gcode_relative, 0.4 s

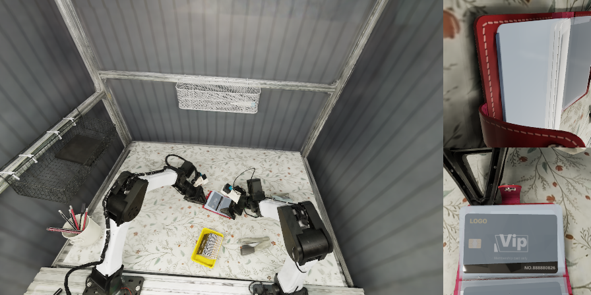R 344 -96 45, 30 74 -60, 94 -35 2, 95. L 348 15 21, -19 -69 -70, -26 -66 71, 15. Camera -78 -69 843, 70 1 -71, 5 -100 3

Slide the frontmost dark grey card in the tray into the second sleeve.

T1 G91 G1 X-3.9 Y-10.0 Z5.9 A-1.9 B0.6 C0.7 S95.6
T2 G91 G1 X-1.7 Y-3.5 Z1.5 A0.5 B0.1 C1.3 S18.6
